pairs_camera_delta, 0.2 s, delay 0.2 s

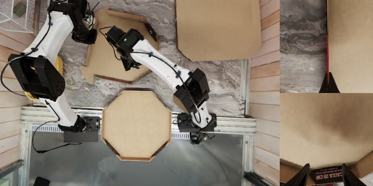R -23 -145 682, 4 5 100, 92 -38 -1, 59. L -251 -261 710, -1 4 100, 98 20 0, 1. Camera 739, 0 -2 -100

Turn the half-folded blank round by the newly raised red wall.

R: position x=-1 y=+0 z=-21 rotation rx=+1.4 ry=-1.1 rz=+0.0 grip=+1 | L: position x=+26 y=+27 z=-14 rotation rx=+0.6 ry=+0.6 rz=-12.6 grip=-1
